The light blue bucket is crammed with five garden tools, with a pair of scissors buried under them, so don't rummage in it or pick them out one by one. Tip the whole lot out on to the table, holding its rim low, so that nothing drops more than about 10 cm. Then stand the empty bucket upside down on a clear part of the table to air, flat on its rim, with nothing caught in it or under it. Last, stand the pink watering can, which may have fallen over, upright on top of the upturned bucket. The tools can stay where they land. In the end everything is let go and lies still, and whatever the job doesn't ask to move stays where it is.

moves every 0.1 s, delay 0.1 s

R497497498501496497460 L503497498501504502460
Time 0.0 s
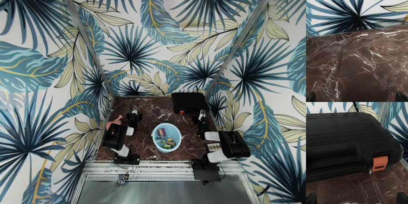C551 R609703374526534590597493475093 L453704383488535593598519506093

R493494496502492494460 L506494496503508505460
R488488493504486490460 L511490493505515508460
R485480492506481487473 L514483491508520511473
R482474493509478484482 L516478491511523512482
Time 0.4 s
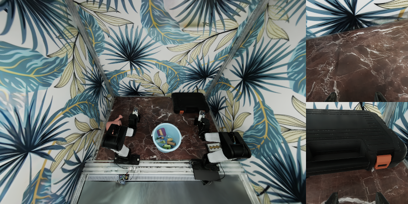C551 R606703371519534592598487485031 L455705380495534594597524496032

R480473494511477483500 L519475491513524513500
R477475493511476482500 L521476491513525514500
R477476492511476482500 L522476490514526514500
R476474491512475482500 L521476488515526514500
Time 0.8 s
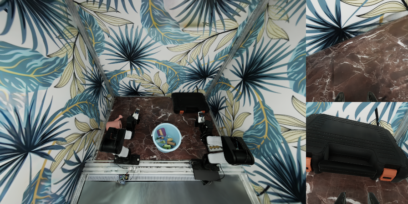C551 R601698368502525597596473505027 L459700378513526596590537478028

R475474490513475482500 L522477486515526514500
R474477488513475482500 L523479484516526515500
R474479487513475482500 L523479483516526515500
R474480485513475482500 L523481482516526515500
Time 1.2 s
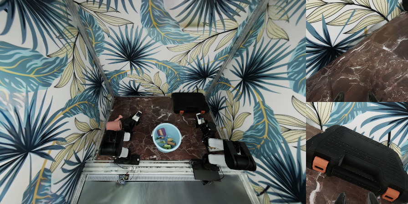C551 R596692366483516597588458522027 L464696374532519593578551463028

R474480484514476482500 L523481480517526515500
R473482482514476482500 L523483479517526514500
R473485481514476482500 L523485477517525514500
R473487480514476482500 L522487476517525514500
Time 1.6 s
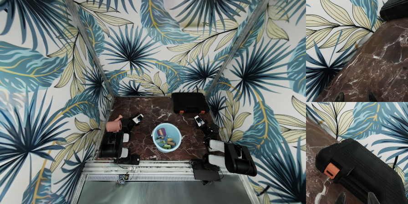C551 R590688362466510594576443533027 L468693370548513587563564456028

R474488479514476482500 L522487475518525514500
R474490478514477483500 L521489475518525513500
R474492476515477483500 L521490474518525513500
R474496475515477483500 L521492473517525513500
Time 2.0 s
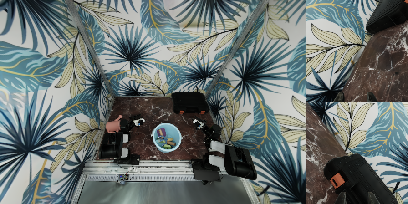C551 R584684357448505585557428539027 L474690364565508576544577454028

R475497475515477483500 L520495473517525512500
R475497475516478484500 L519495473517524512500
R476497474516478484500 L519496474517524511500
R476500474517478485500 L519496475518524510500
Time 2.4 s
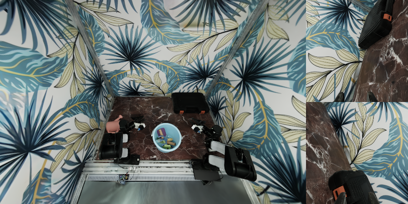C551 R576683350429503571534414537027 L480688357581505558522589461028

R476501473517478486500 L518496477518524509500
R475504474517479487500 L519497477518524508500
R475506474517479487500 L520498477518524507500
R474508475517480488500 L520498478517523506500
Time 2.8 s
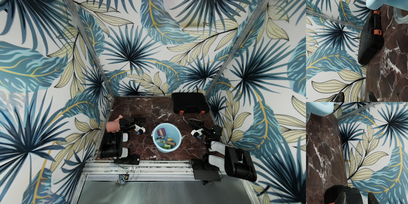C551 R570682343417502556515405526027 L485687351591504541507597475028

R477509477515482490500 L519499480516521505500
R481509481512485492500 L516499483513518504500
R484509484510488494500 L514501486510515503500
R486508486508491495500 L512502489507512502500
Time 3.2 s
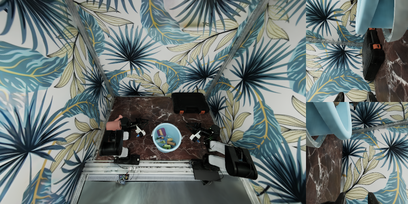C551 R564683338409502542503401512027 L490685347597503525499600491028

R488508488506492496500 L510503491505510501500
R490507489506494496500 L509503492503509501500
R491507491505494497500 L508501493504508501500
R491508491504494497500 L508499494504508501500
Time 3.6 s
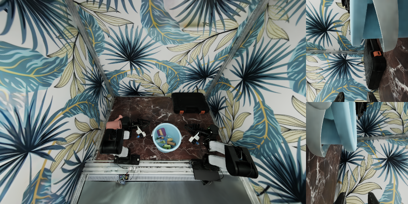C551 R561684335407502537499400503027 L493686345598503518497600497028

R491508491503495498500 L507500494503507501500
R493507493501496498500 L506501495501506501500
R496506495 L504502496499504500500
R498505496 L502501497498503500500
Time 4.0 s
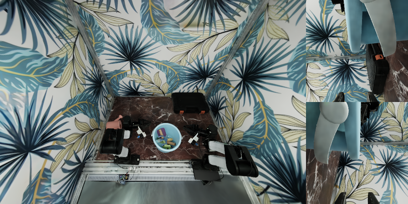C551 R559685334406503534497400500027 L494686344599503515496600501028

R498503497 L502501497498503500500
R498503497 L502501497498503500500
R498503497 L502501497497503500500
R498502497 L501501498498502500500
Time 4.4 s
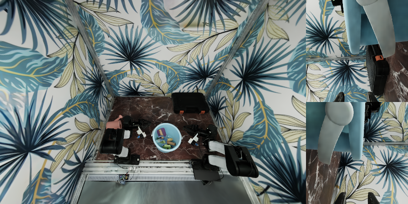C551 R559686334406503533496400500027 L495686343599503513496600501028

R499501498
hold
hold
hold
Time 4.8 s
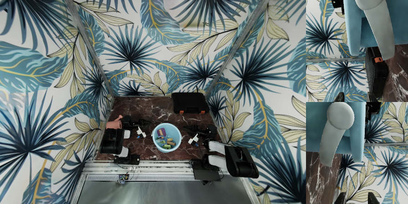C551 R559686333405504532496400501027 L495686343599504512496600500028

hold
R494499496500497500500 L506498494500502500500
R489499492500494500500 L511496488500504500500
R484499488500492500500 L515496482501505501500
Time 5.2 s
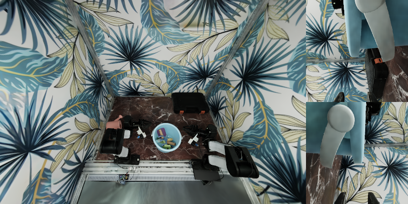C551 R557686332404504529496400501027 L496686341600504509496600500028

R484499488501492500500 L514497481501504501500
R485498489501492499500 L512501482500503501500
R490499493501495499500 L508506487
R492498495501496499500 L506507490497500502500
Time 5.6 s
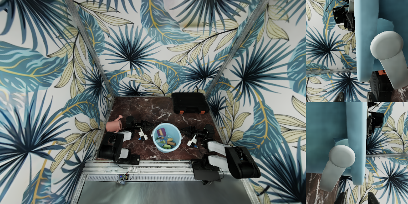C551 R552686328402504521496400501027 L501684336600504502496600503028

R494498497501497500500 L505505492
R494498497501497500500 L504503492499500501500
R494497498501497500500 L504504492
R494497498501497500500 L503505492499500501500
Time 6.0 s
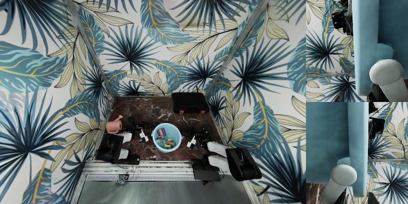C551 R550686325401505516496400501027 L503684333600504499496600502028

R494497498501497500500 L503504491
R494497498 L503503493500499501500
R496498499501498500473 L502504495500499501473
R498498500501499500473 L501504497499499501473
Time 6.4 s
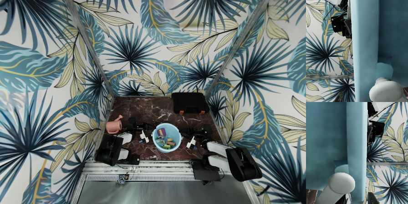C551 R548686324401504513496400500020 L504684331600505498495600502020

R499499502500500500487 L500502497500499500489
R499498502500500500487 L500502497501499500489
R499498502500500500487 L500502497501499500489
R499498502 L500502497
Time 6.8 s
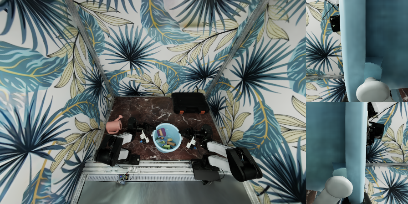C551 R548686324401504513495400500014 L504685331600505498495600501013

R499498502 L500501498
R500499502 L500502499
R500499502 L501502499
R500499502
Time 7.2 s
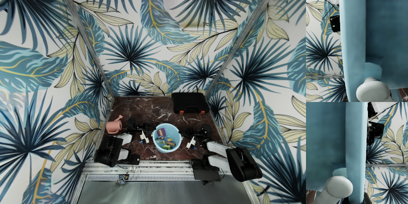C551 R548686324401504512495400499014 L504685330600505499495600501013

R500499502
R500499502
R500499502
R500499502
R500499502
R500499501
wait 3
R499495503497500500490 L501496502498501501490
R499490506495500500490 L502491504496501501490
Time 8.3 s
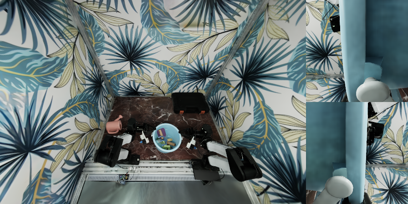C551 R548686324401504512495400499014 L504685330600505499495600501013

R500486514489501501490 L503487513490501501490
R501483521485501503490 L504483521485502501490
R502486531479502504490 L505486532480502501490
R503491538476502505490 L506490539476502501490
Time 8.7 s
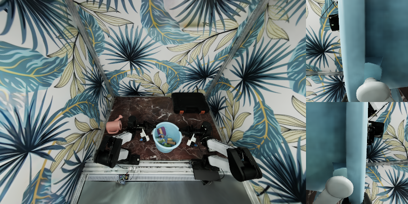C551 R548683328401505511496401511014 L504683334600507499493599490013

R504495542475503506490 L507494544474502500490
R505497542475503506490 L507495545474502499490
R505498541475504506490 L508496544474502498490
R506498540476504507490 L508496542475503498490
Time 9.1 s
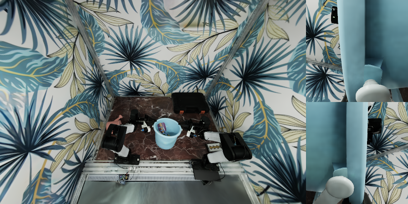C551 R550685343401504513502409542013 L506686350600507498493590458013

R506501539477504507490 L508497541475503498490
R506503538477504507490 L508498541475504498490
R503500525484503505490 L505494527482504498490
R503501525484504505490 L505493527482505498490
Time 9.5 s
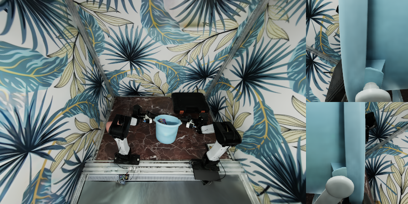C551 R553687355401501516509423563013 L509690364600507498494577437013

R503503527481505506490 L505494530479505498490
R505510534477507507490 L507500538475505499490
R505514534474508507490 L507504538473504500490
R504516531473508508490 L506504534472503501490
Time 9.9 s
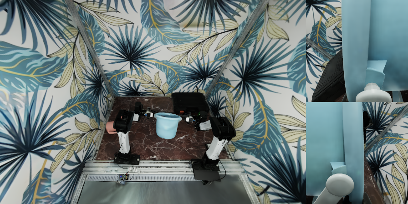C551 R554690365402500519515437576013 L511693374600505495493562422013

R503517530472509508490 L505505533472503501490
R503523530471510508490 L504511532471502501490
R503528529470510508490 L504515531470502502490
R503531528470510508490 L504517530470501503490
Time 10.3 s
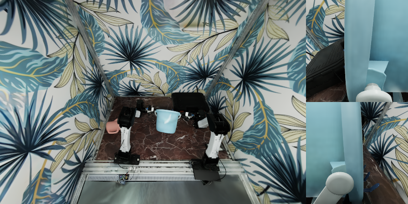C551 R555695373403499524522459589013 L512700383600505493491539408012

R502531528470511508490 L503516530471500503490
R502525526469511507490 L503511527472500503490
R501522525469510507490 L501507526471499504490
R500516524468509507490 L501500523471498505490
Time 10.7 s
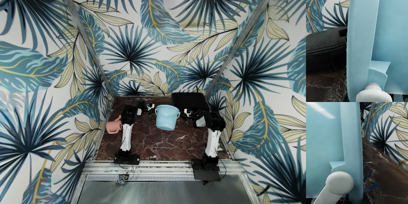C551 R556702379404500528527482594013 L513707390599507492491515402012

R500514523468509507490 L500497522471497505490
R499513519467508506490 L499496519470497506490
R499513518467508506490 L499496518470497506490
R498511515467508505490 L499494517470496507490
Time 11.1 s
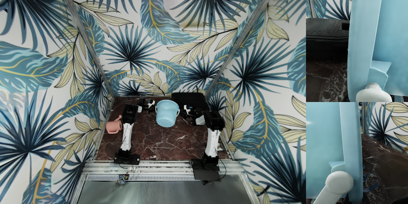C551 R556703386405503530530511595012 L513709395599510491493484402012

R498510513468507505490 L498492515471496507490
R497508510469507504490 L498490513473496507490
R497506509471506504490 L498488512475496506490
R497505506472506503490 L498487510477496506490
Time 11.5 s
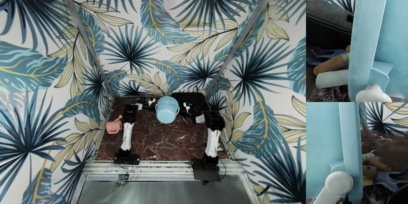C551 R557704389405506530530534589012 L513709397599514492498460408012

R496508504473506503490 L497489508477497506490
R496509501474505503490 L498492507478497506490
R495511499475505503490 L498493506479497506490
R494511497475505502490 L497494503480496507490
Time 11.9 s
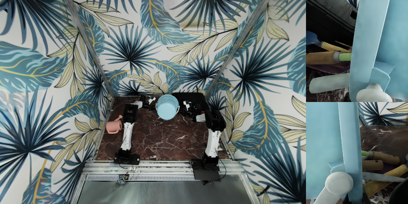C551 R557703390405508530529555578012 L512709398598518490503439421011

R494510495476505502490 L496494502480496507490
R493509492476504501490 L495494498481496507490
R491510489476504501490 L494495495481495507490
R488512479475503500505 L490497485481494508506
